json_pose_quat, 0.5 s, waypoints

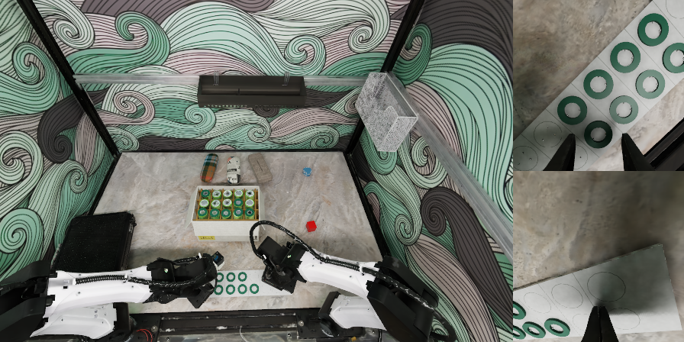R 122 -143 16, 7 17 -98, -41 -89 -18, 0. L 108 78 34, 22 -25 -94, -70 -72 3, 39. Camera -117 -58 865, 65 -4 -76, -3 -100 2
{"right": {"position": [0.122, -0.143, 0.016], "rotation": [0.090, -0.973, 0.213, -0.015], "gripper": 0.000}, "left": {"position": [0.108, 0.078, 0.034], "rotation": [0.078, 0.913, -0.369, 0.152], "gripper": 0.039}}

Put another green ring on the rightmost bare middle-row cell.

{"right": {"position": [0.112, -0.158, 0.006], "rotation": [0.054, -0.975, 0.215, 0.000]}, "left": {"position": [0.106, 0.079, 0.023], "rotation": [0.059, 0.917, -0.372, 0.133], "gripper": 0.040}}
